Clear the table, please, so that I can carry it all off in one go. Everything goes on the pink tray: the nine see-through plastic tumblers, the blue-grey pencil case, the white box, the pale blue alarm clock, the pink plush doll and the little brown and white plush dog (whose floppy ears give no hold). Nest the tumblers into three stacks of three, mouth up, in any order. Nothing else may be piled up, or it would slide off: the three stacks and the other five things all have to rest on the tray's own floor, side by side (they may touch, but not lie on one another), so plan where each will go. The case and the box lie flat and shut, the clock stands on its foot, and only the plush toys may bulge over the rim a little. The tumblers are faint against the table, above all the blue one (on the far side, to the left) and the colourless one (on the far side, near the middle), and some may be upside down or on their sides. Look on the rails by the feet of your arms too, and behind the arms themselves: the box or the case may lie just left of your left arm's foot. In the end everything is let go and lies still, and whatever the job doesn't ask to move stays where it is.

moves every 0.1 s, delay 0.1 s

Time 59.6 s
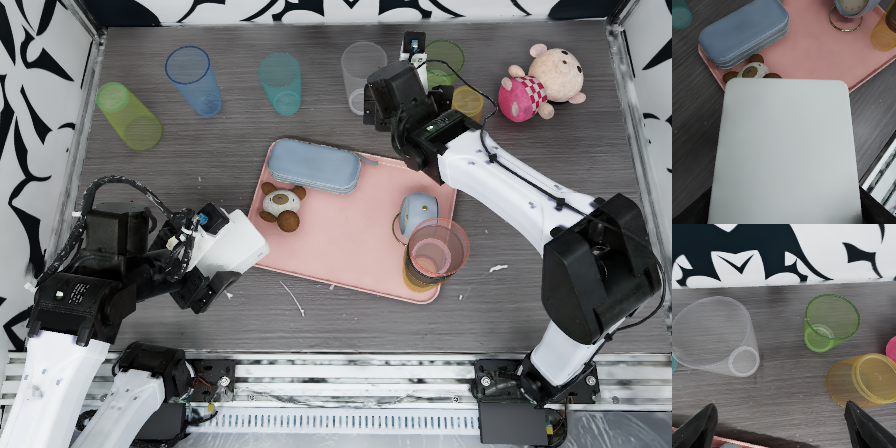C571 R524679369502564577600500497088 L453679298543581540567501426078

R543481512513510502500 L547487517509525497500
R540487505512510502500 L550488517509526496500
R537491499511509502500 L551489516509527495500
R529495493510508501500 L551493515509527494500
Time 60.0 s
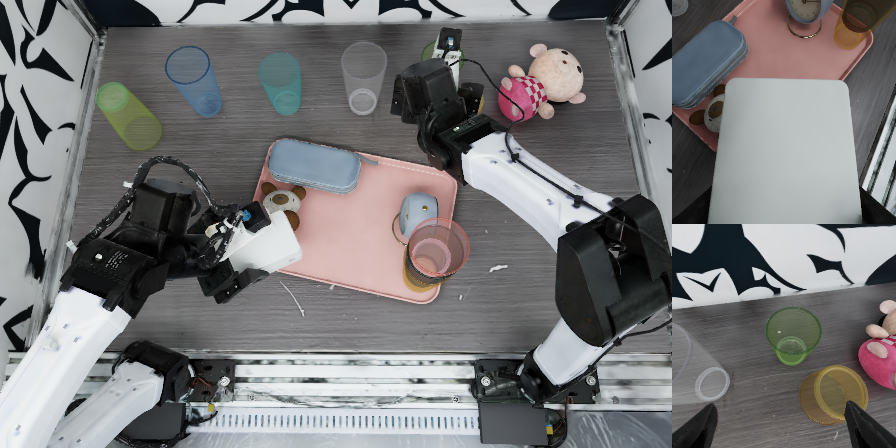C571 R537680372509559580599501488088 L466681300551581527546501411078

R523496491509507501500 L552494514509528494500
R515490494509506501500 L539491512508521493500
R513489495508505501500 L540493512508520493500
R514489495509506502500 L542496511508521493500
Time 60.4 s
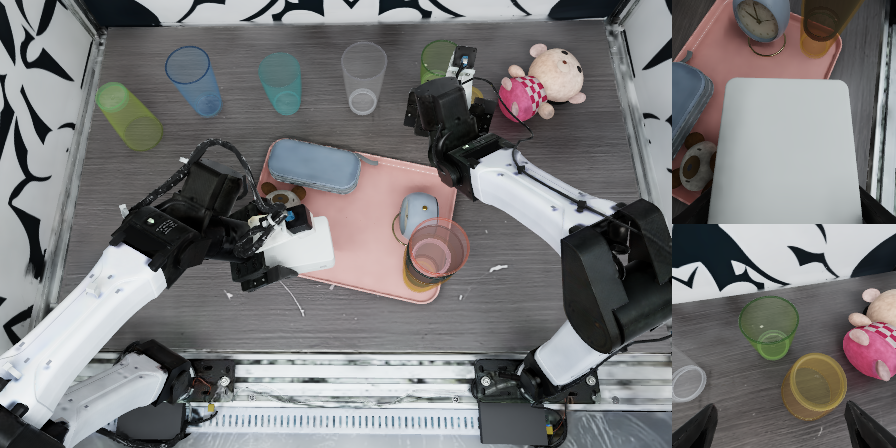C571 R542685370513558581599500484088 L478683301557581514523501403078

R514490494508505502500 L539497509507519494500
R514493493507506501500 L539504509506520494500
R514494494506506501500 L538509509505520494500
R513493494506505501500 L536509509504519494500
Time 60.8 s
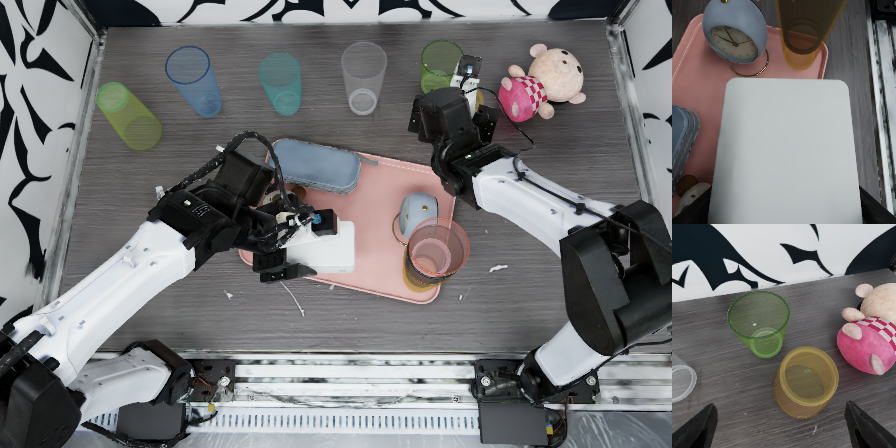C571 R545688368515556581598500482088 L487687302560580505505502400078

R514495494506505501500 L533516508504517494500
R513495495506504501500 L529517507504515494500
R512493496506504502500 L527518506504513494500
R511491497506504502500 L524514506503511494500
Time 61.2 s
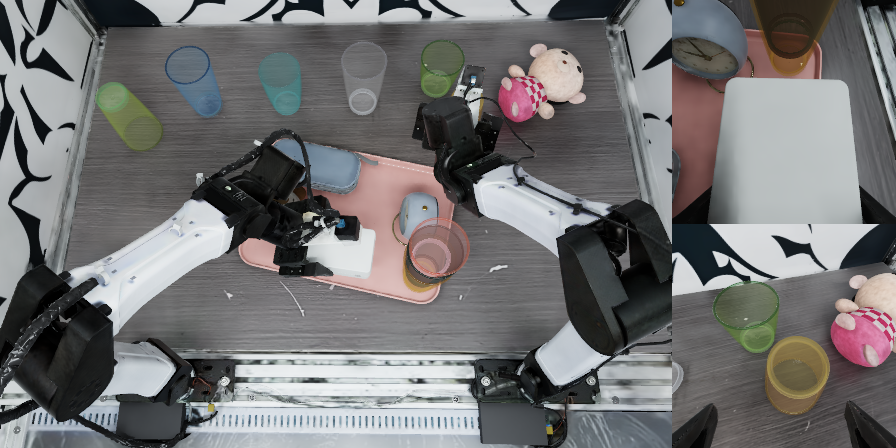C571 R547691366517556581598499480088 L494695303560580495489502401078

R509491499506503501500 L519510505503508494500
R508491500505503501500 L516507504503505494500
R508492501505503501500 L513506503502503495500
R507493501504502501500 L511507501501503495500
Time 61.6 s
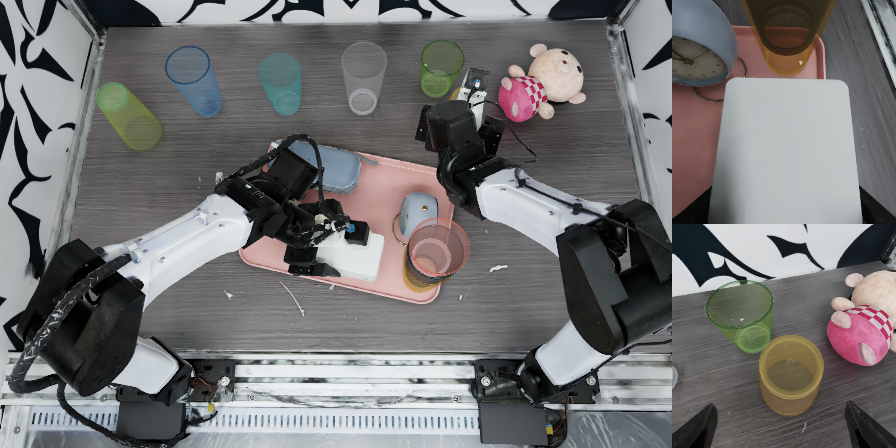C571 R549692366517555582598500479088 L498701304560580493484503401078

R507495500503502500500 L508509499500502496500
R506497499502502500500 L506511496499502497500
R505499499 L505512495498502498500
R505500499 L506512495498502498500
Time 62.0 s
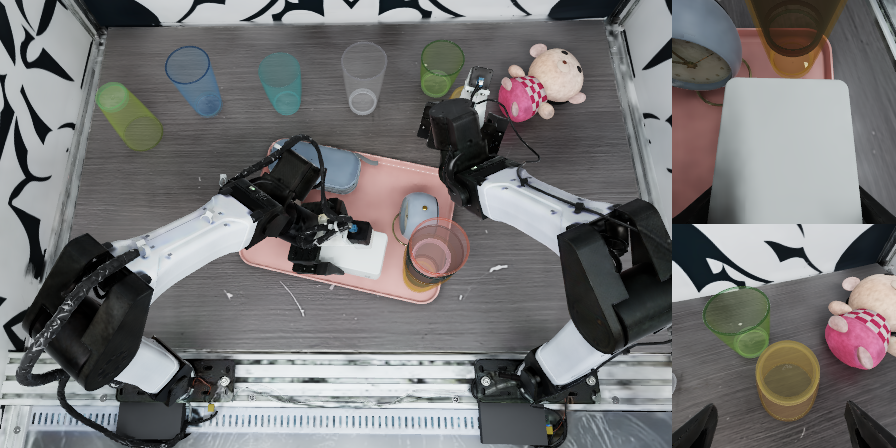C571 R550691367518554582597501478088 L499703305561579494483505402078

R505500499 L505510495498502498500
R505501499 L504507495498501498500
R504501498 L504505495498501498500
R504502498 L504504495498501498500
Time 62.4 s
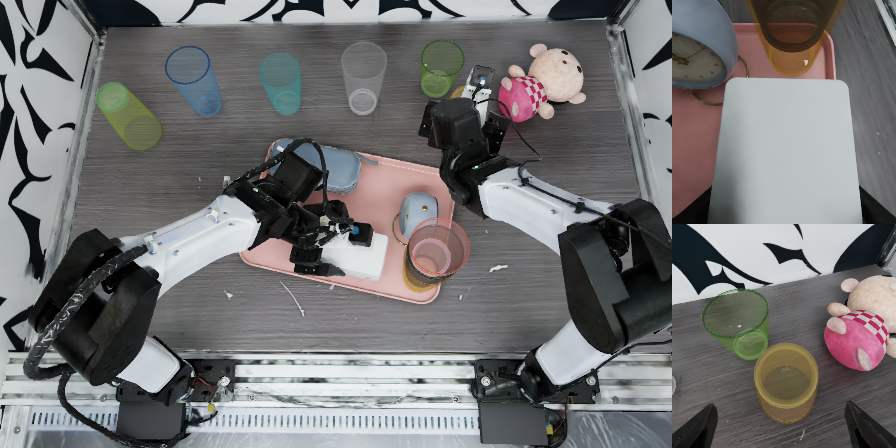C571 R550691367518554582597502477088 L499704305561579493483505402078

R503502497 L503504494498501498500
R503502497 L503504494498501498500
R503502498 L502504495497501498500
R502499499 L503501497
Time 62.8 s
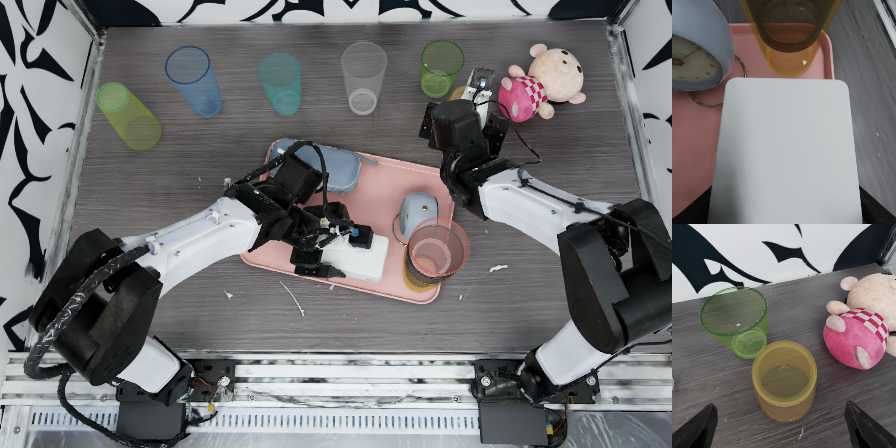C571 R550692367518554582597502477088 L500705304561579492482505402078

R502498500 L502500499
R502498500
R502498500
R502498500
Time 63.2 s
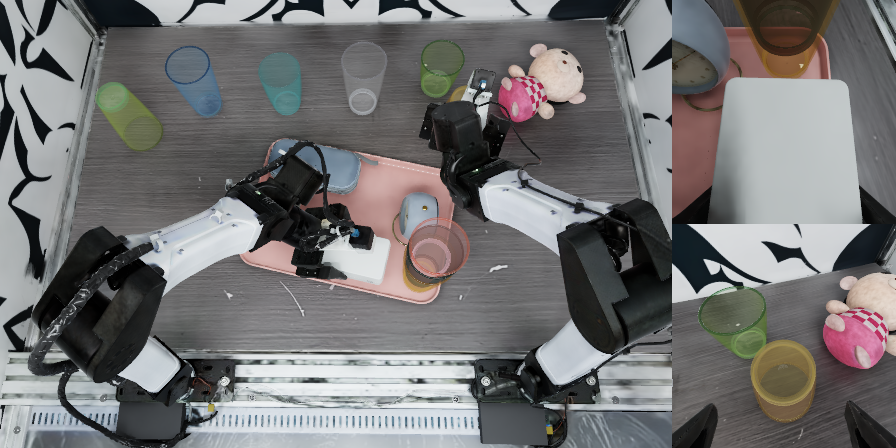C571 R551692367518553583597502477088 L500705304563577491481503402078

R501498500
hold
hold
hold
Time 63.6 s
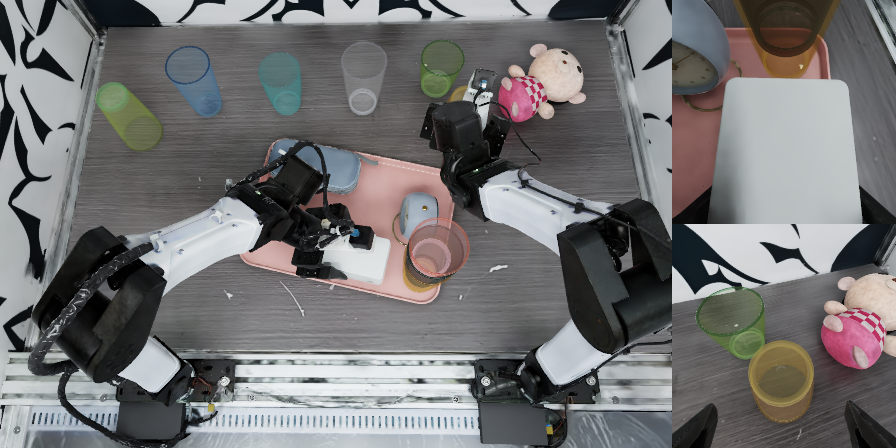C571 R551692367519553583597501476088 L501705304563577491482503402078

R501502505 L500505501
R501506511501499500500 L501510502
R503513518 L501515501499499501500
R502518522 L500516501
R499513520 L500511501
R495505521502497502500 L501508501
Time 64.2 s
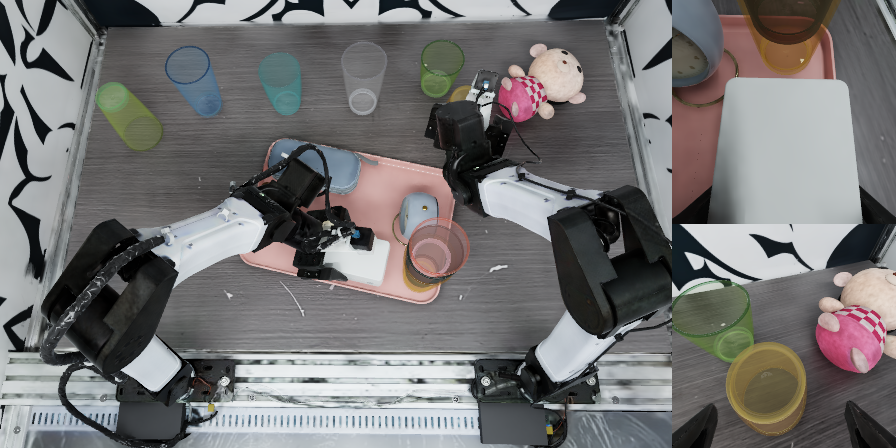C571 R555698370522554581597499474088 L500709303562578490482501402078

R492500521504497503500 L501507501
R492501520503497503500 L500508501500499500500
R494504517502497503500 L500508500
R494504515501497503500 L500507500
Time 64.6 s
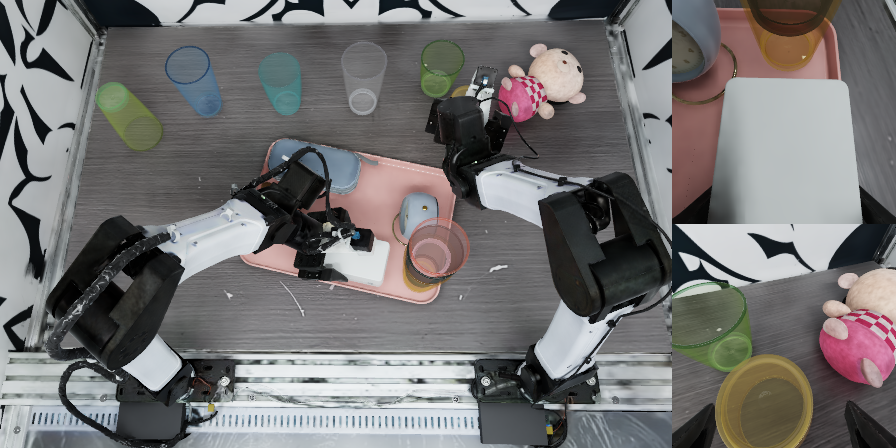C571 R555700374522553582597499474088 L501711304562578490483501402078

R494502514501497503500 L500505500
R493502514501497502500 L500504500
R493503514501497502500 L500502500
R493503513501497502500 L500502500
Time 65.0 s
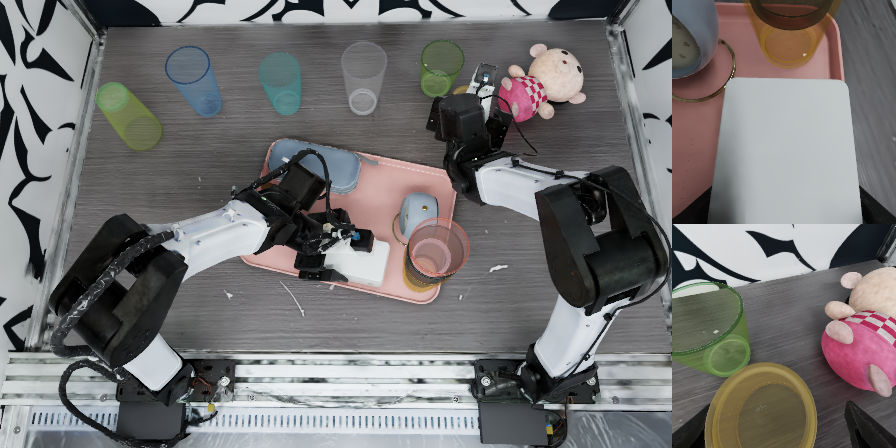C571 R556701376522553582597499474088 L501712304562578490483501401078

R494503511501497502500
R494502510501497502500 L500502500
R494501509501497503500
R493500508501498503500
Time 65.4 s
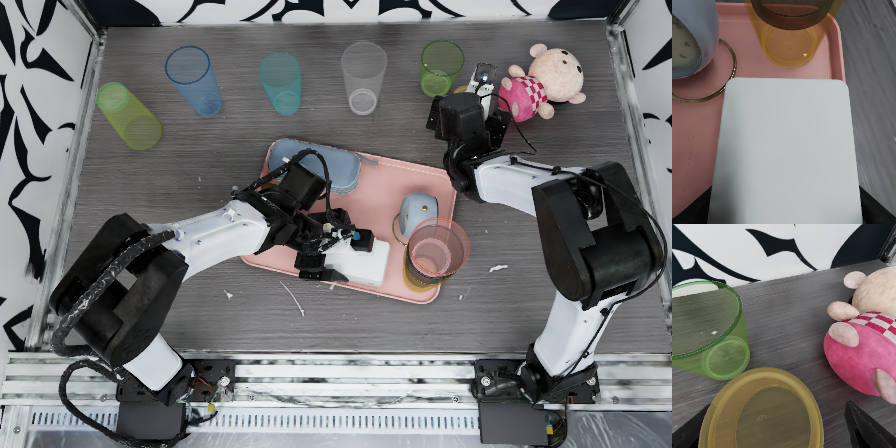C571 R556702377522553582597499475088 L501713304562578491483502401078

R493500508501498502500
R493500508501498502500
R493500507501498502500
R494499506500498502500
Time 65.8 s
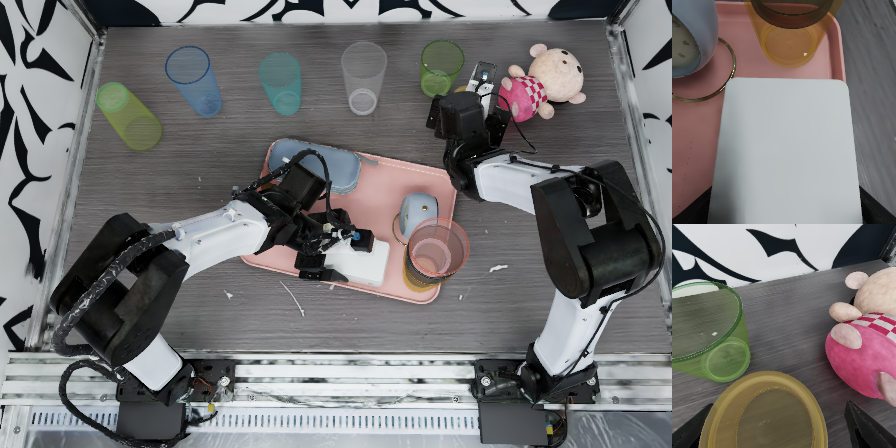C571 R556702378522553582597500475088 L501713304562578490483501401078

R495499503
R496499502
R499502499
R500504498
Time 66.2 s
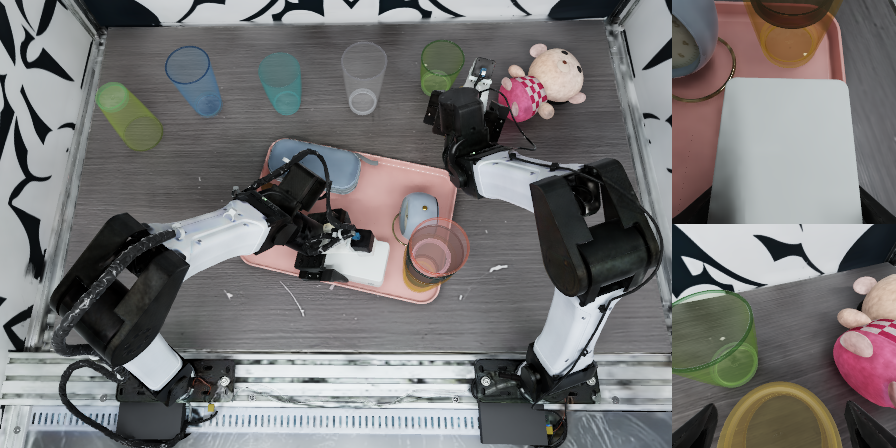C571 R555701379519552583597501476088 L501713304562578490483501401078

R500503498
R500503498
R500503498
R500502498
R500502499
R500502499
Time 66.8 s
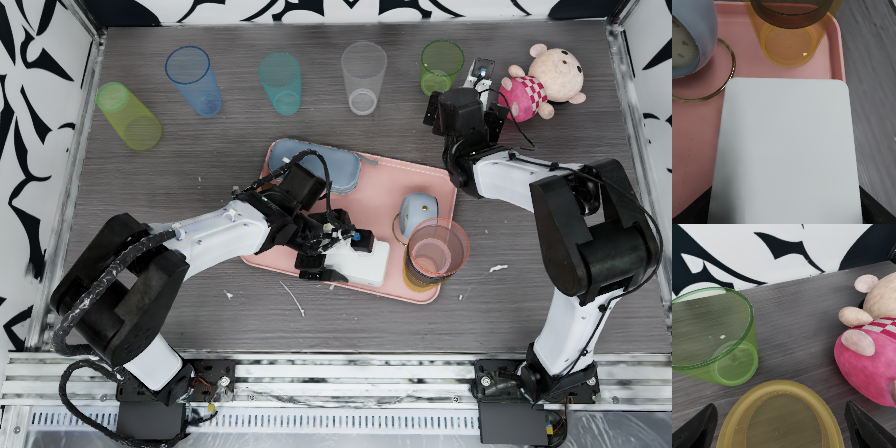C571 R555702379519553583597501477088 L501713304562578490483501401078

hold
hold
R500500500501500500494 L499500500500500501514
R501500500501500500494 L499501500500500501511
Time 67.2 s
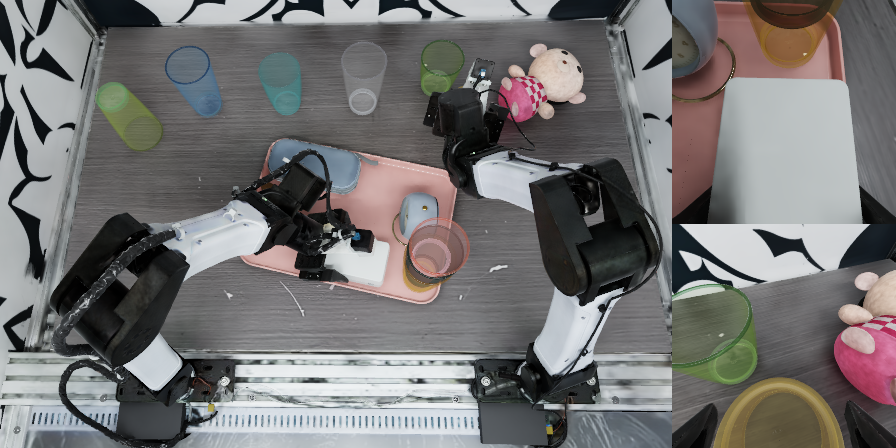C571 R555702379519553583597501477087 L501713304562578490483501401079

R500500500501500500488 L499501500500500501508
R500500500501500500488
R500499500501500500488 L495496497498500502500
R501499501501500500488 L491492495496500504500
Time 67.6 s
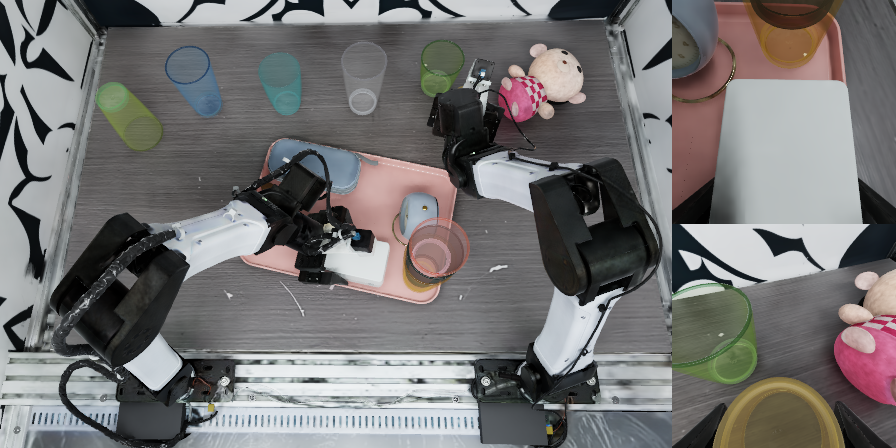C571 R555702379519553583597501477071 L501713304562578491483502401088

R500498497498500501488 L488482494496501504500
R499496493495499501494 L486473493495501504500
R497487490492499508494 L490459496497500500500
R495477486489499515494 L496446505500499496500
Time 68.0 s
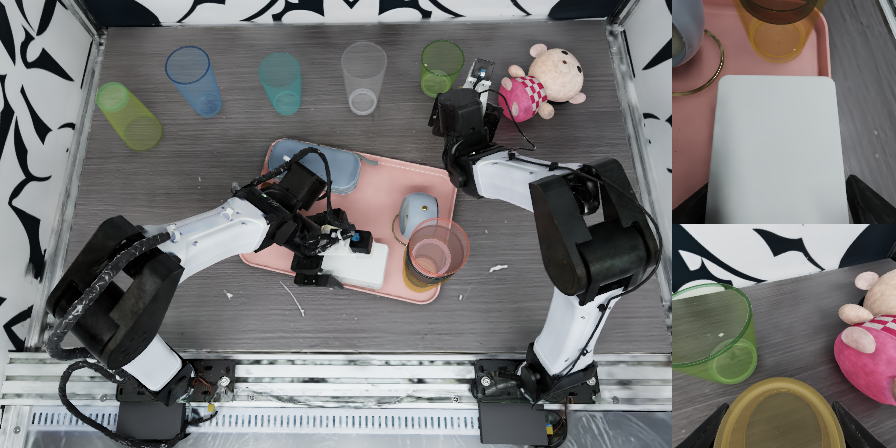C571 R554702379519554582597501477069 L498711301559580486483496402088

R492467483489498522504 L504442514500494488500
R491458482491499527500 L511443518498490482500
R489455481493500529500 L511451517494486478500
R486457479494500529500 L511454517493483476500
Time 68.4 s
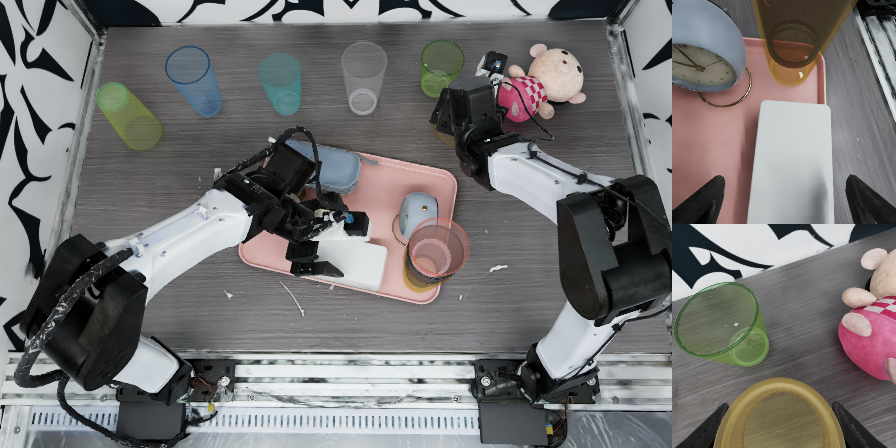C571 R552695374507564576596517476069 L499698305565575490489496401088

R485463476494499529500 L510455517493482475500
R485467474493499528500 L509456515492482474500
R486468474493499528500 L510454517493482474500
R486470473493499528500 L509453518493482473500
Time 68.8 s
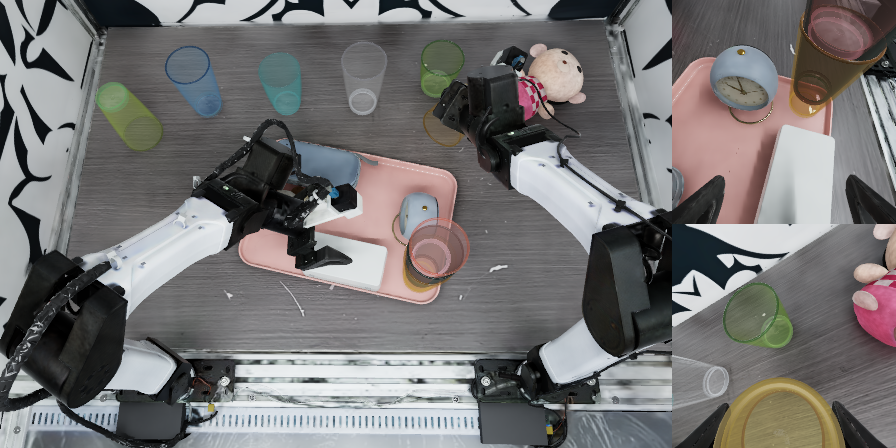C571 R548686368490568573588541474069 L501689309579561497507487401088

R485470473493498528500 L508452519494482473500
R485471472492498528500 L507451519495481473500
R484472472492498528500 L507450518496481472500
R483473473491498528500 L506449517497481472500
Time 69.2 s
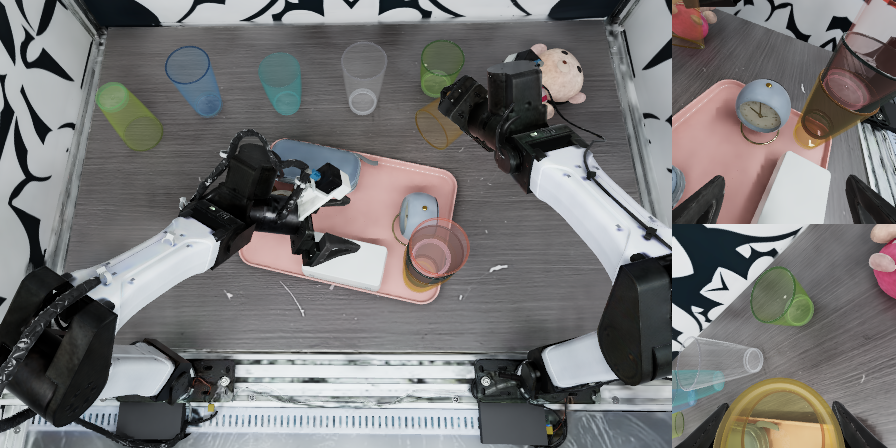C571 R544678363473567569574560471069 L503683312589545508522473406088

R482472474491497528500 L505448518498481472500
R483472475490497528500 L503447519499480472500
R482469477491497528500 L502448520499479472500
R481465479491497528500 L501448519500479472500
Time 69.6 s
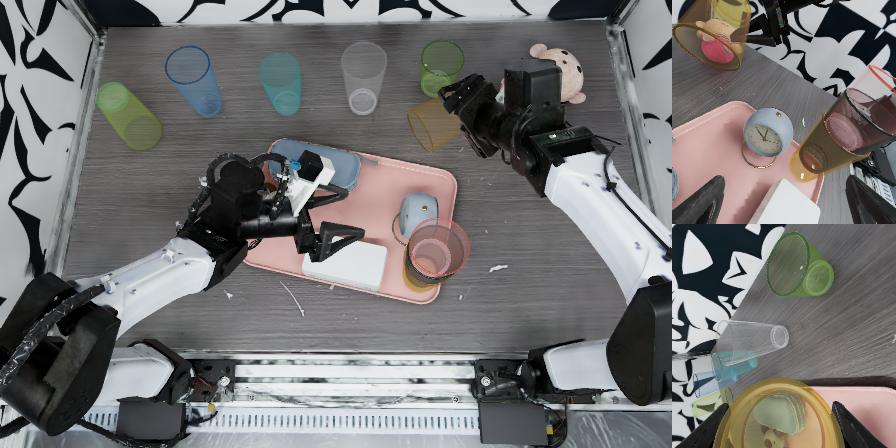C571 R540672358456563564557575465069 L504677316593529522533457416088

R480461482492497528500 L500449519500478472500
R480457484493497527500 L499452520499477473500
R482455487496498525500 L498457520498477473500
R484454489498498522500 L496460520497477474500
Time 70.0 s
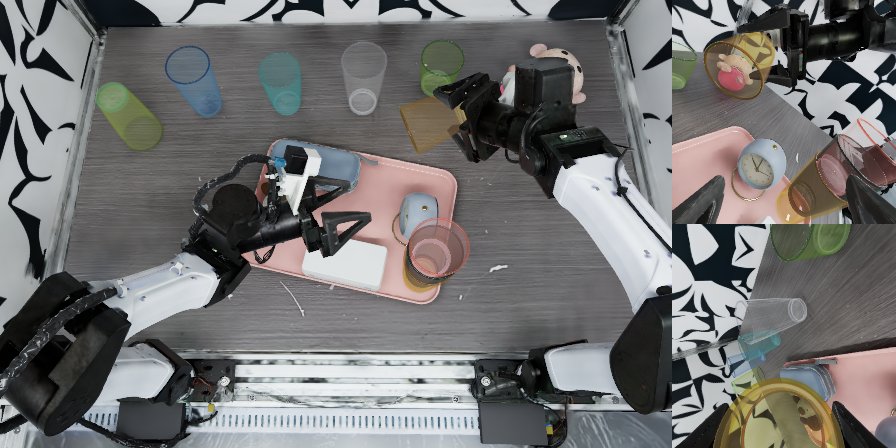C571 R535666354442557558538582457069 L505669319592512537538444426088

R485456490499497519500 L495462520497477474500
R485457492501497517500 L494461520497477473500
R486457493502497516500 L494462520497477474500
R487457493503497516500 L493463519497477474500
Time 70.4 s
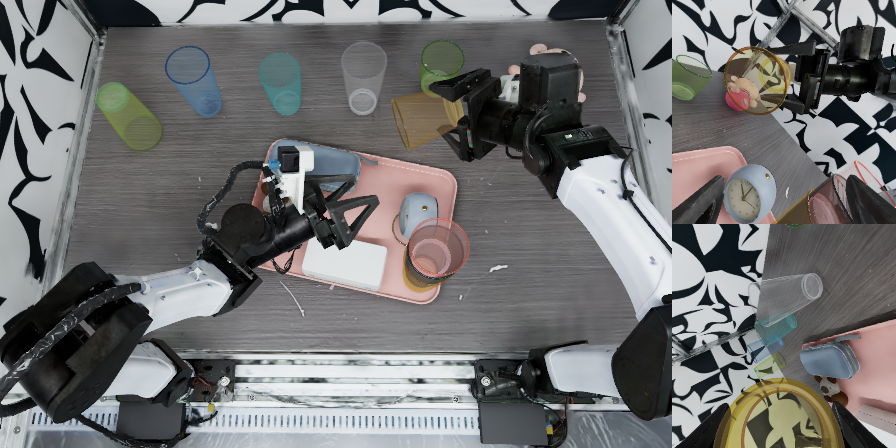C571 R532661352434551555524584451069 L507665322585501553539431439088

R486456493503497515500 L493463519497477475500
R486456493504497515500 L493462519497478475500
R486457493504497514500 L495460521498478475500
R487457493505497513500 L496457521499479475500
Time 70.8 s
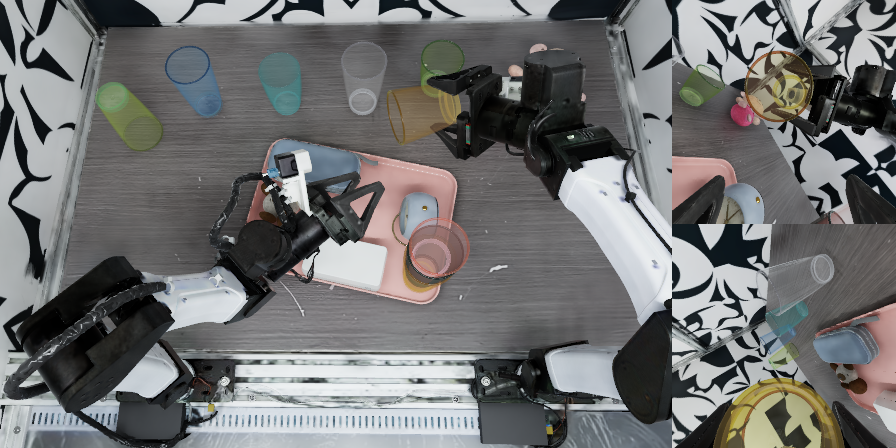C571 R530657352429545554513584447069 L508662326574495567538420453088

R486459492505497510500 L499458519499481478500
R486461492506497508500 L500461516499485481500
R487463492507497506500 L499466514500488484500
R489465493508497504500 L498473513501491489500
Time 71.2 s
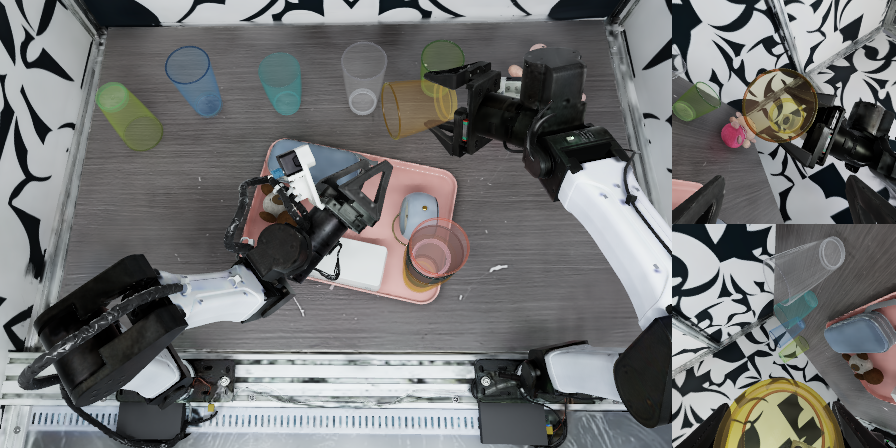C571 R527653351427541554507583445069 L511655329562488577531413461088

R491467493508497503500 L498478511502494492500
R492468494509497503500 L499478510503496494500
R493470494508497502500 L500476509504498494500
R493471494508497502500 L500476509505498495500
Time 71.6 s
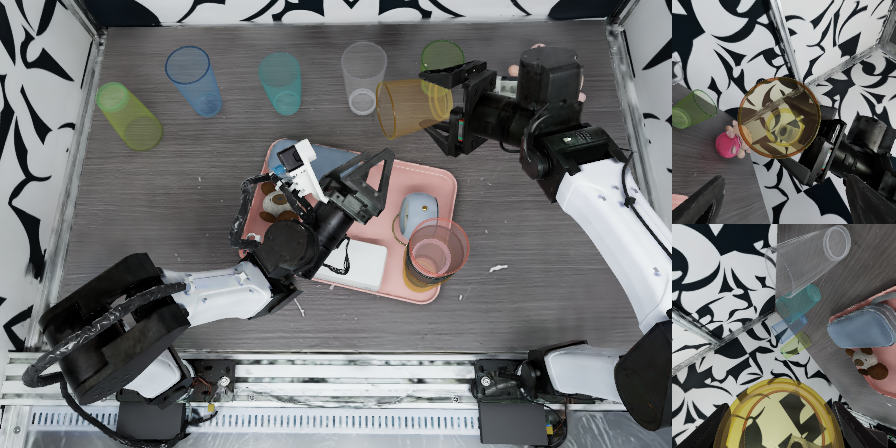C571 R526652351426540553506584445069 L511653332558486580529412463088

R492471494508497502500 L501477508505499495500
R494472494508497502500 L500479506504499496500
R496472495508498502500 L499481505504499496500
R497473496508498502500 L498482504504499496500
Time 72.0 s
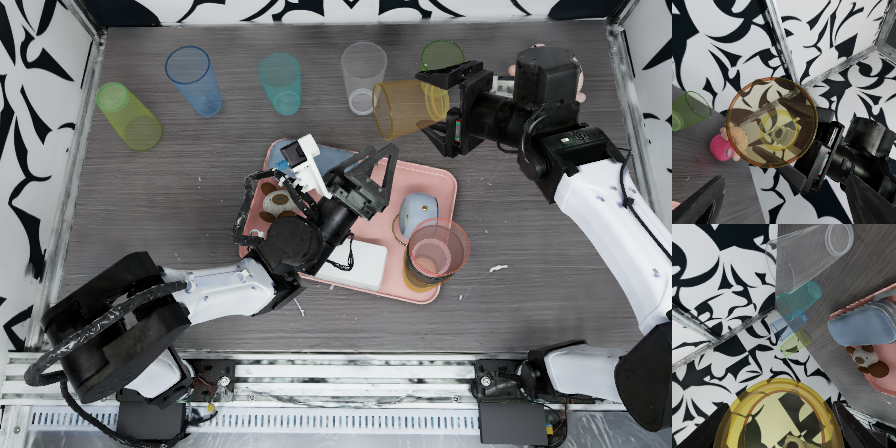C571 R524651350425540553507584446069 L512651332559485580528412463088

R497472496508498502500 L497481504504499496500
R497472496508498502500 L497481504504499496500
R497475496507498502500 L497481504504498496500
R498483497505498501500 L497482503504498496500
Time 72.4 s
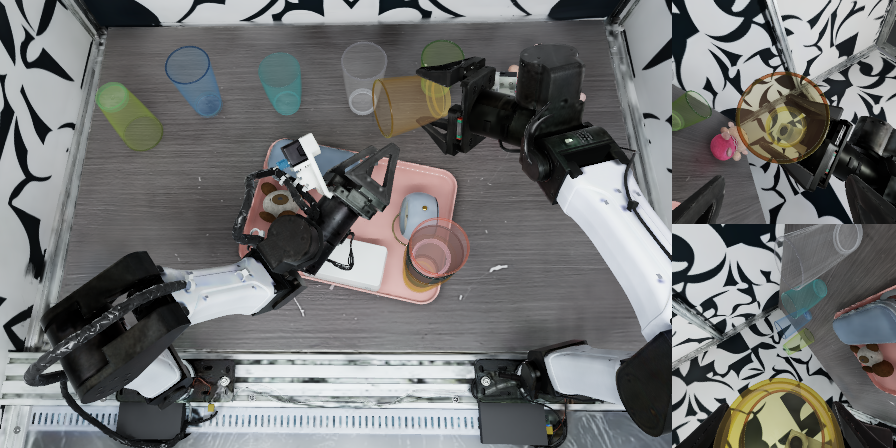C571 R524647350424537554506586449069 L513651333559485580528412462088

R498495498 L497486502503499497500
R498502499 L496490501503499498500
R498504499 L496492500503499498500
R499504500 L498492499502499498500
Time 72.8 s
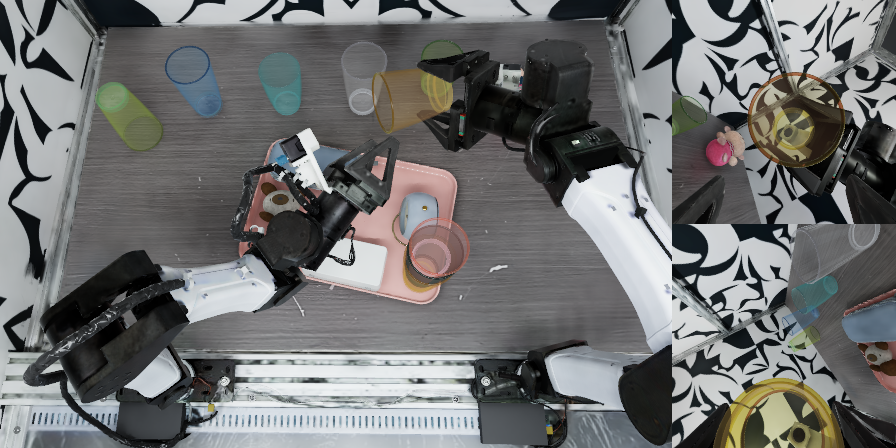C571 R524643349424535555506588452069 L512648334558483580527412461088

R499504500 L499494498
R500504500 L499496499
R500504501 L499496499
R500504501 L499497499
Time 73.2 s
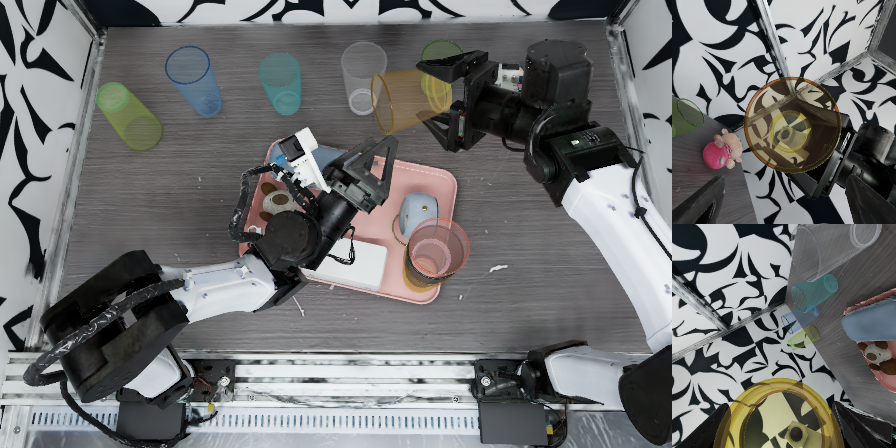C571 R523643349423535554506588453069 L512647334557481580526412461088

R500504501 L500497499
R500504501
R500504501
R500504501
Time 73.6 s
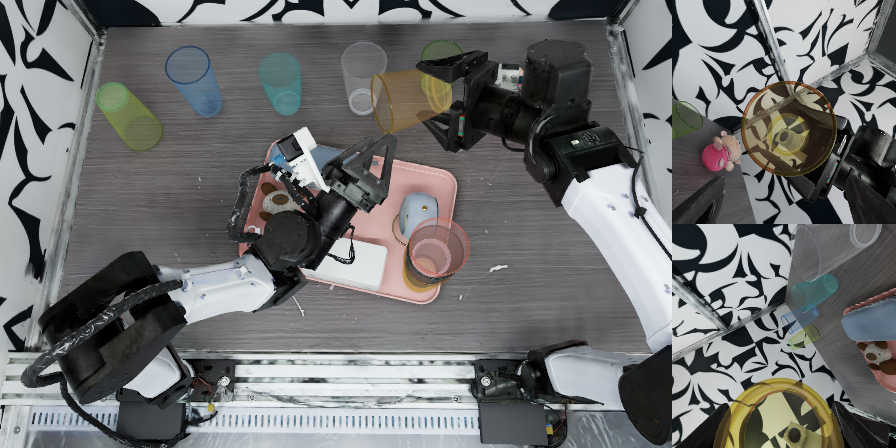C571 R523643349423535554506588453069 L511647334556480580526412460088

R500503501
hold
hold
hold
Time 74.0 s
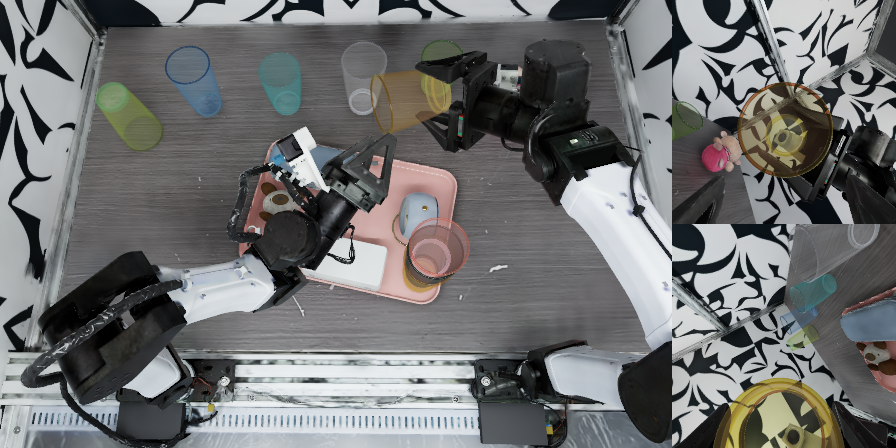C571 R523644349423535554506588452069 L511646334556480580526412460088

hold
L506501505
L512500509
L518497518499501501500
L520505524497501503500
R499502498 L519512521496503505500
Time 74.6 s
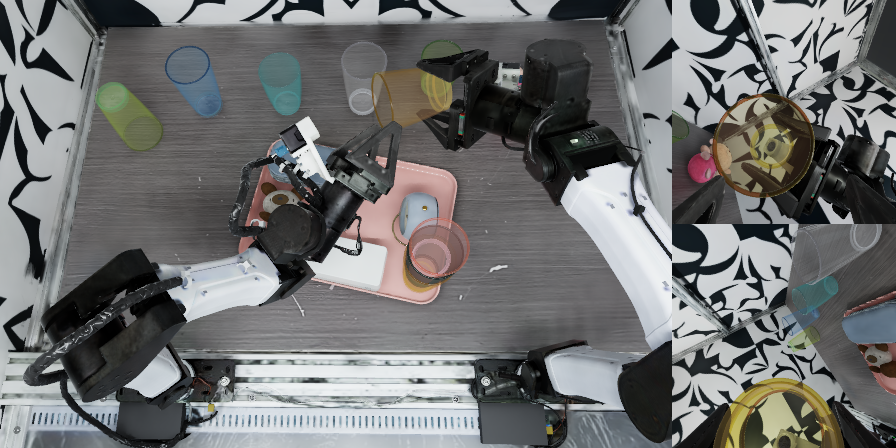C571 R524643350424534556506588454069 L513641337555476580523412458088

R495504493497497501500 L516510519497504504500
R492506488495495501500 L514508517497505504500
R491507486494494501500 L513507517497505503500
R489508484493493502500 L511506516497504502500
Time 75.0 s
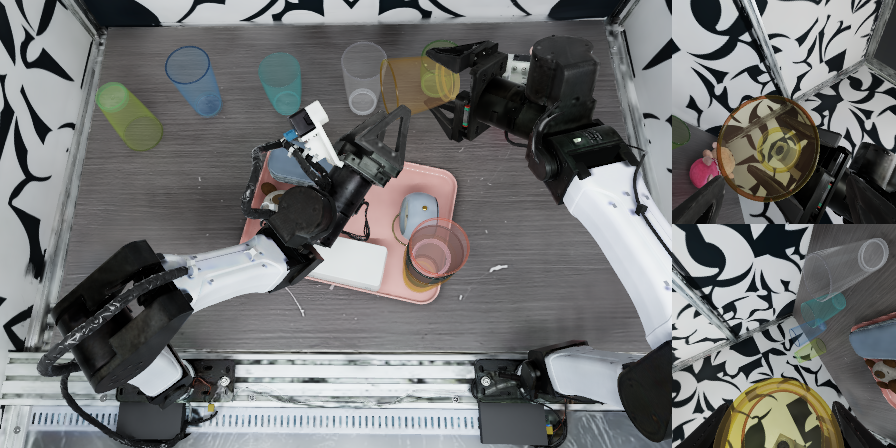C571 R527642353429533562504590457069 L516640341555479581526412460088

R487509482493492502500 L509504515498504501500
R486510481492491502500 L508503513499504500500
R487510481492491502500 L507500513499504500500
R488510482492492502500 L506497512500504499500
